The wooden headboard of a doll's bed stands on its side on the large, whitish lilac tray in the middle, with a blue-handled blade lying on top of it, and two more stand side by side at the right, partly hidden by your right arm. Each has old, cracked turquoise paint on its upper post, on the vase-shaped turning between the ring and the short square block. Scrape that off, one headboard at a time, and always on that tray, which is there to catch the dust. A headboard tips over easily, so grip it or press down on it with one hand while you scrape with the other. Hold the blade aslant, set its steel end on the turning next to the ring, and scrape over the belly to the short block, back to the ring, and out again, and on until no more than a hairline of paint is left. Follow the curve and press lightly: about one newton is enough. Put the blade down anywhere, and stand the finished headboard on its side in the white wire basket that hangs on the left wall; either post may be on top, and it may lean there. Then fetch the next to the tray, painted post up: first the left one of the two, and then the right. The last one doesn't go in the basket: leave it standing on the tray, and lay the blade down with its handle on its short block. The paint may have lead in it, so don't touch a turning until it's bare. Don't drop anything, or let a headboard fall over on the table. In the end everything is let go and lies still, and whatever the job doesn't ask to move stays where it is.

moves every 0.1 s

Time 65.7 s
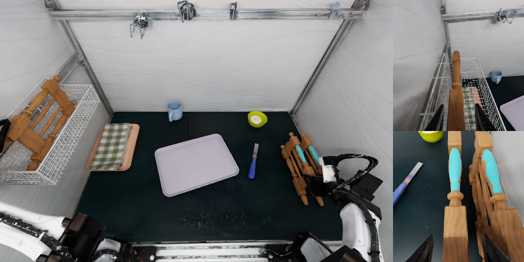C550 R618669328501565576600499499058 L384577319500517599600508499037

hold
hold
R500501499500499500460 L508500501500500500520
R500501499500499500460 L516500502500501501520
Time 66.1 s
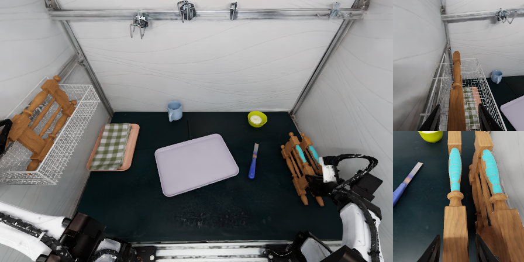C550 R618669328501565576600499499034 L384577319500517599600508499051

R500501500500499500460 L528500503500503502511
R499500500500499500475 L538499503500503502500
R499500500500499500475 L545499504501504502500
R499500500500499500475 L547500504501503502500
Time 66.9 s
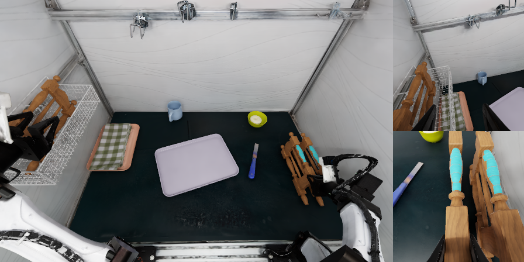C550 R618669328501565576600499500026 L413575321512514598598516486057

R493457501506499501490 L532505506499501500500
R492444502509498500490 L526506506499500500500
R492433506513497499490 L521507505499499500500
R481435512514491499490 L522512507499501499500
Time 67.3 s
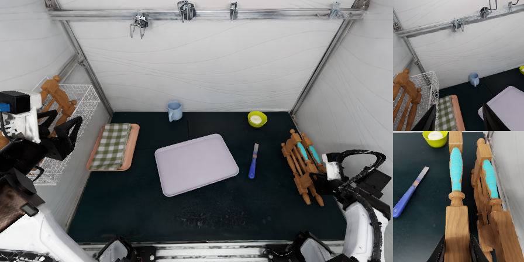C550 R616660327499564577600500501026 L426576322518513597596519480057

R470442515513485500490 L523515509499503499500
R469454514511485500490 L518513508499502500500
R461465515510481501490 L518516509499504500500
R459472517509479500490 L519520510499505500500
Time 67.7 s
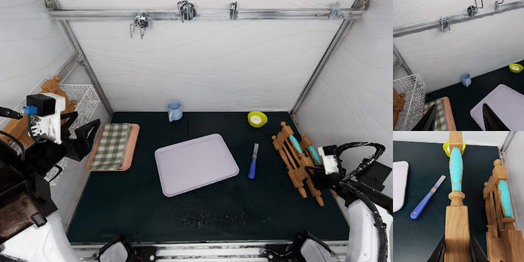C550 R607654330487562578599502515026 L435580324527514595594518470057

R467474515509482499490 L514518508499504500500
R466474517510481499490 L512519509499505500500
R464472519510479498490 L511520510499507500500
R472471518511483498490 L509519508499506500500
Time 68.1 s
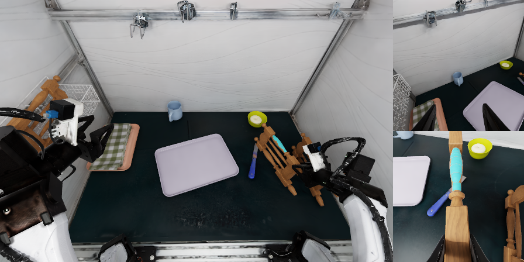C550 R595655333471563572594504534026 L440587327536517592591515462057

R467471520512480499490 L512521508499509500500
R465471520512479499490 L515522508500511501500
R472470519512483499490 L514519506500510501500
R466469521513480500490 L516521507500511501500
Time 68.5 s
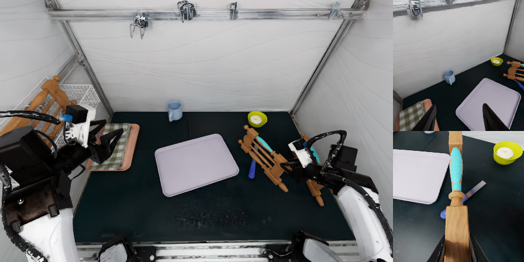C550 R585656335458564564586505550026 L443594329545518588587513453057

R463469522514479500490 L517522508500513501500
R470469521514482500490 L514519507500511501500
R465470521513480502490 L515522508500512500500
R463469521513478502490 L516524508500513501500
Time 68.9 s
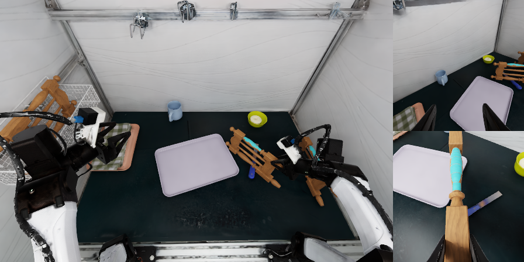C550 R576656338448564556576505565026 L447600332554520581581511443057

R469469520513482502490 L515520505500511501500
R463470519513479503490 L516521506501512501500
R460471519512478504490 L517524507501513501500
R467471518511482504490 L516521505500511500500
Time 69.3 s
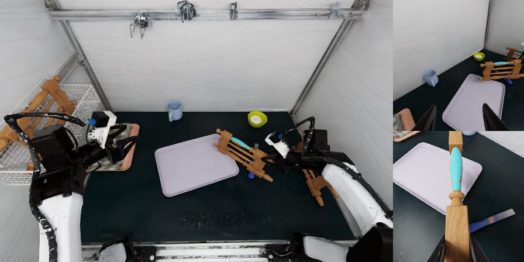C550 R566656343438564546562504578026 L451608335564521574574508433057

R461472517510479505490 L517522506500512500500
R459473516510478506490 L518522506501514500500
R465473515510481506490 L516520504501512501500
R461475512508479506490 L516524505500512500500
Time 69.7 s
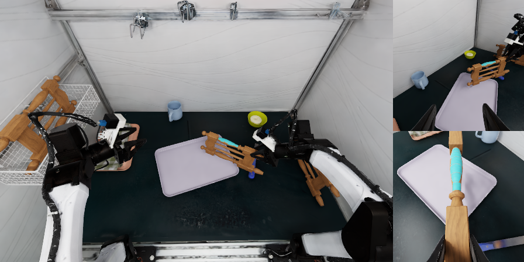C550 R557656347431563535547502588026 L455614337572522565566506425057

R459475511507478506490 L518524505500514500500
R465474511507481506490 L516520503501512500500
R460477510506479507490 L517524504500513500500
R459480507504477507490 L518525503500514500500
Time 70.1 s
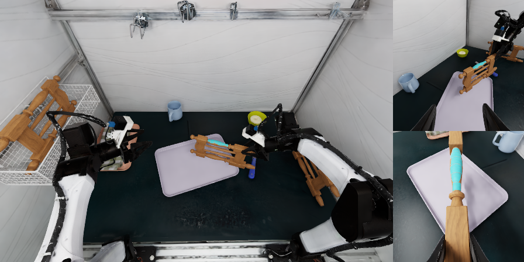C550 R547656351426563523530501595026 L459620340580522556557505418057

R465479507504481507490 L516521502500512500500
R461483505503479507490 L517524503499512499500
R460486503502478507490 L518525502500513499500
R465484504502481507490 L517522501500512499500
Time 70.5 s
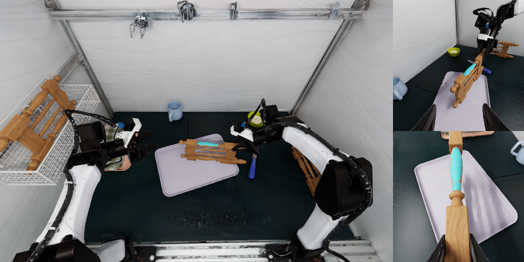C550 R537657355424564509511499599026 L464627342586523546547503412057

R464488502501481507490 L516524502499512499500
R469489498499482506490 L515521500500512499500
R469487501499483506490 L515519499500512499500
R473487498499486507490 L513514498500510499500
